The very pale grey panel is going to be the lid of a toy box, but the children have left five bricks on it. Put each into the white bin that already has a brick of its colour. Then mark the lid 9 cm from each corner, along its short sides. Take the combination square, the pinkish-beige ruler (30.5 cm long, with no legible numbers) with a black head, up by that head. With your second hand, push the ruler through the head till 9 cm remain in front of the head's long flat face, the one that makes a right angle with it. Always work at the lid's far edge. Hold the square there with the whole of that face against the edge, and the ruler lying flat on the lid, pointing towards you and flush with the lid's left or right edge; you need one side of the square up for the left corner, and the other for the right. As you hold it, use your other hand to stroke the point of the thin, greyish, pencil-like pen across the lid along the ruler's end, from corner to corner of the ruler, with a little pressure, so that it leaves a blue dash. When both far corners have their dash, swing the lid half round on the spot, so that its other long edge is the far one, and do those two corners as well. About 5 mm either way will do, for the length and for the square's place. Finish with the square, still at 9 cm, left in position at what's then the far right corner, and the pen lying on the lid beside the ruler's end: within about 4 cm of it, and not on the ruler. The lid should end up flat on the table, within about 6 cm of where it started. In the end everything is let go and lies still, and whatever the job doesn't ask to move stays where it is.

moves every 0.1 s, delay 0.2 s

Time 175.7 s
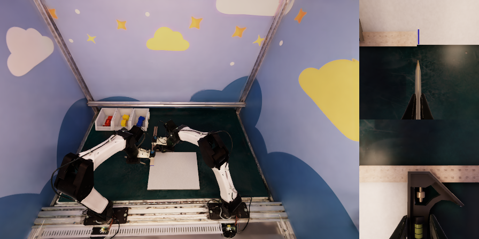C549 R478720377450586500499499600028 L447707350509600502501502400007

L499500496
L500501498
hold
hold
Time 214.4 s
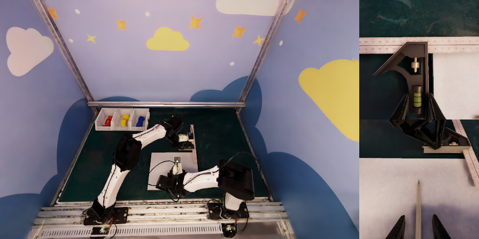C549 R503714341499563578600499501035 L512715380550586501502500400026

L500502500
L500502500
L500502500
R499506504499501500500 L500504498
R499510508499502500500 L500506497
R498513510499503500500 L500507496
R498513506 L500507497
R497514502 L500509495
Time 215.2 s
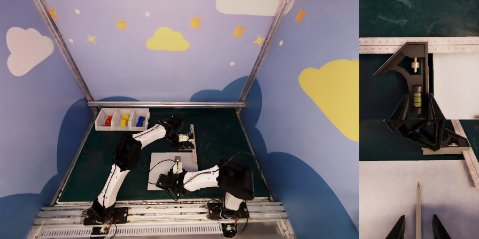C549 R503714343501562578600501499035 L512715380550586501501500400026

R496512501 L499511494
R497514502 L499512494
R499516501 L499511493
R500518500 L500509494
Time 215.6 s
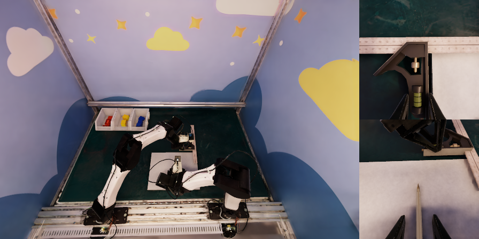C549 R503716344501562578600501498035 L513717379550586500501500400026

R500518499 L500508495
R499515499 L499505497
R499511499 L499503499
R499509498 L498502499
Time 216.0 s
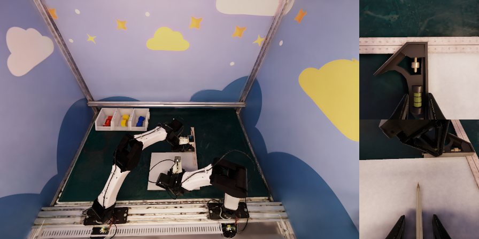C549 R503719344501562578600501498035 L513719377550587499500499400026

R500509498 L498502499
R500509498 L497503498
R500509498 L498503498
R500508498 L498502499
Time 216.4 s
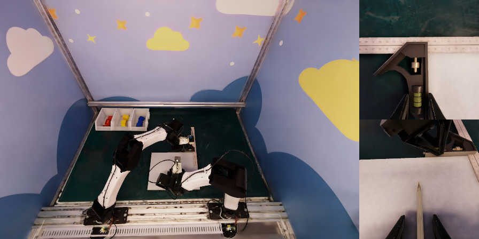C549 R502719344501562578600501498035 L513719377551586500501499400026

R500505499
R500505498
R500505498
R500504498
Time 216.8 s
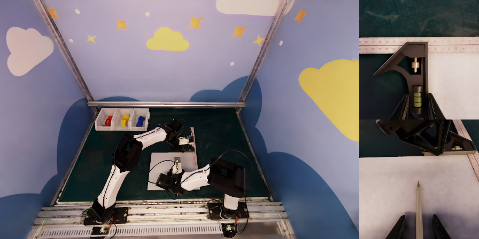C549 R502720344501562578600500498035 L513719377551586500501499400026

R500504498
R500504498
R500504498
R500504498
R500504498
R500504498
R500504498498500499466
R500504498498500499466
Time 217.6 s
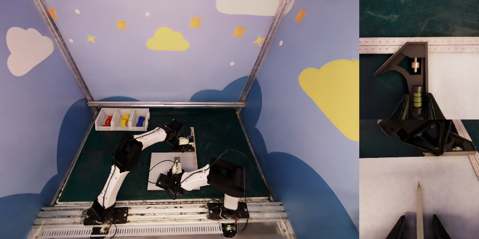C549 R502720345502562579600500498034 L513719377551586500501500400026

R502504497498500499485
R503504497498500499493
R503504497498500499493
R503504497498500499493
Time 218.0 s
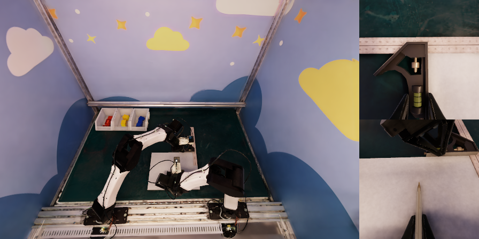C549 R502720345501562579600501498008 L513719377551586500501500400026

R503504497
R503504497
R503492497
R503480498
R506472499497495497493
R508465500496490496493
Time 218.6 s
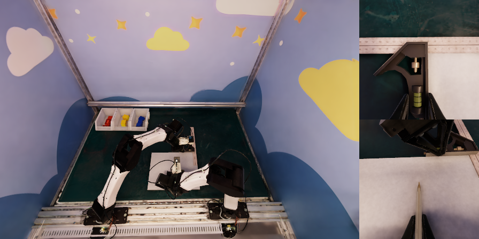C549 R502720344502563578600499498007 L513719377551586500501500400026

R510465504497484495493
R511467508498480494493
R511473509498477492493
R508474509497474492493
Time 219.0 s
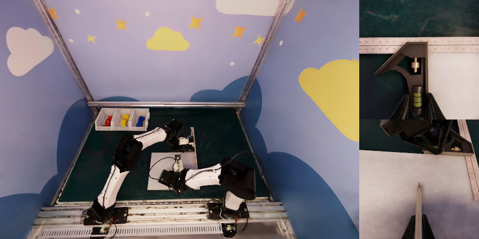C549 R506716342498570571600495507007 L513719377551586500501500400026

R505473510497473493493
R505473509498472493493
R506474508498472493493
R507475507498471492493
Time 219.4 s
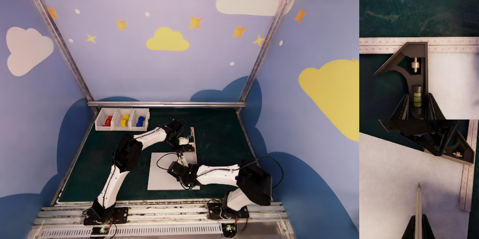C549 R512712344489580560594488533007 L513719377551586500501500400026

R508475508498471492493
R507474508498471493493
R505471509499471494493
R503468511500471495493
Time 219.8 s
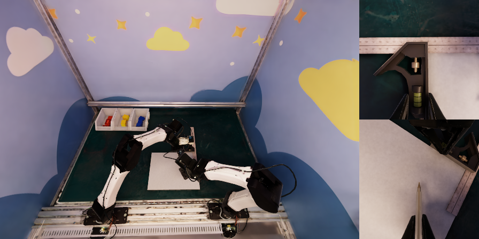C549 R517712343485588545581485556007 L513719377551586501501500400026

R504468511500470495493
R506469511500470495493
R508471510500470494493
R509473509499470493493
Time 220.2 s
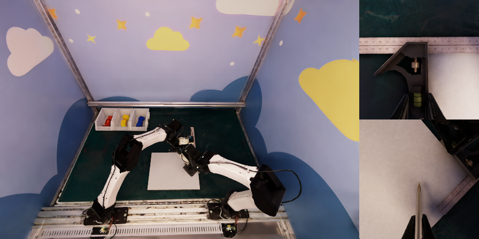C549 R521708344481593531564488576007 L513719377551586501501500400026

R510476508498470492493
R512478508498470492493
R514479507498470492493
R515479506498470491493
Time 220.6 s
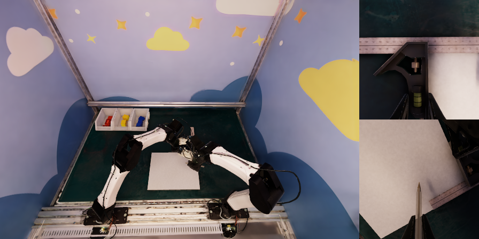C549 R524704346481597517542492590007 L513719377551586501501500400026

R515479506498470491493
R516479506497469491493
R516491506498474492493
R516502505500478494493
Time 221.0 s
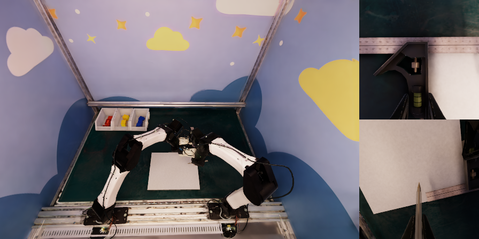C549 R528701347486599504517499598007 L513719377551586501501500400026

R512504503502484496493
R510505505504489498493
R508504508505493499493
R508505509506496499493
